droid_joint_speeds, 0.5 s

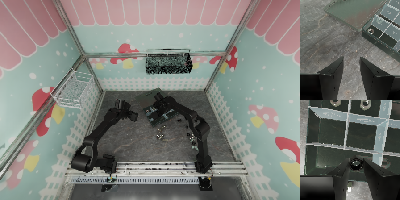R joints 35 118 98 -54 1 -1, 376 -47 95, 23 14 -96, 58 -81 2, 17. L joints -13 78 54 -25 8 8, 355 195 156, 61 -29 -74, -42 -91 1, 23. Camera -128 38 895, 64 0 -77, -1 -100 0

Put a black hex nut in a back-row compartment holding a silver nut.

[0.16, 0.68, 0.94, 0.00, 0.14, 0.37, 1.00, 0.00, 0.00, 0.00, 0.00, 0.00, 0.00, 0.72]
